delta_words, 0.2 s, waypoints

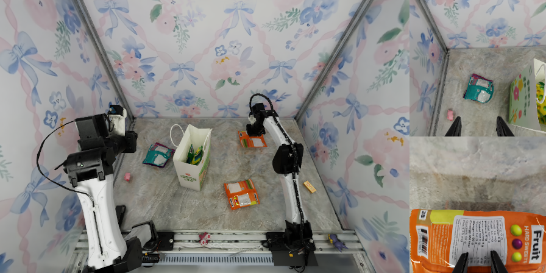R 294 831 677, -7 96 28, 99 4 9, 24. L -265 488 391, 2 59 81, 100 0 -2, 40. Camera 887, 1 78 62, 100 -1 0

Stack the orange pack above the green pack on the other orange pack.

R left 1 up 66 near 4 tipaway 6 tipleft 1 close 2 L right 0 close 1
